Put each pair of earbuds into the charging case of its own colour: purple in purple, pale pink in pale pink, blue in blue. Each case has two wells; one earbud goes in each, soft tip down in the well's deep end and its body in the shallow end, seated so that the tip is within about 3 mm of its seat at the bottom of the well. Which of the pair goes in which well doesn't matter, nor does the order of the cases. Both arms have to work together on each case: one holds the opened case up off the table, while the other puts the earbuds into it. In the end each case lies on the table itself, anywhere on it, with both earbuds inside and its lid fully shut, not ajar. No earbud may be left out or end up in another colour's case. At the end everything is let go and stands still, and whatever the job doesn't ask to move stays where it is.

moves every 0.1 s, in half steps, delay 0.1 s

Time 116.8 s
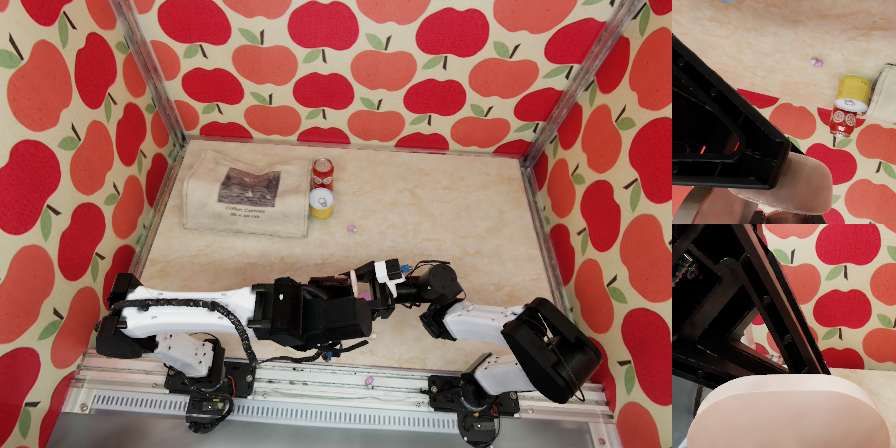C557 R502690331402490485485500599059 L509681331531563571406532513019

hold
L500500500500500500514
L500500500500500500508
hold
hold
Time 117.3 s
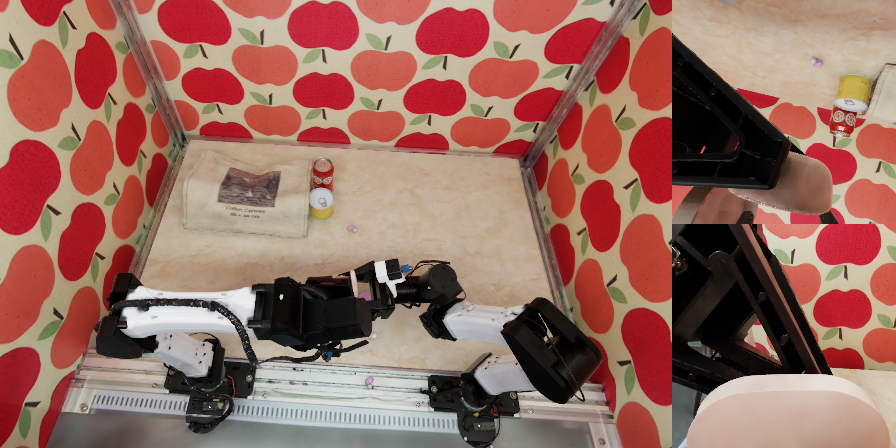C557 R502690331402490485485500599059 L509681331531563571406532513029

hold
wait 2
R498500506492498495490
R497502512483494489490
R498458534483494491490
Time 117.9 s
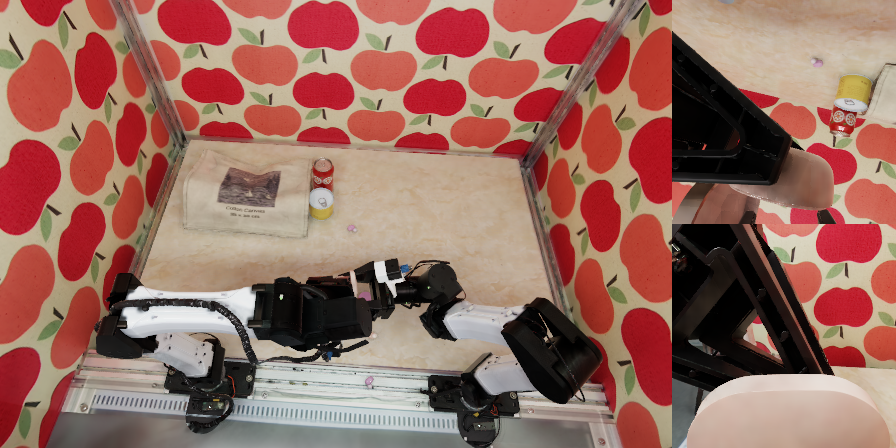C557 R502690331402491485484502599059 L509681331531563571406532513028

R500416556488496495490
R505378574494500498490 L492494499500496498500
R507350584500504504490 L483496489492494497500
R509324586513514511490 L494494472478486475500
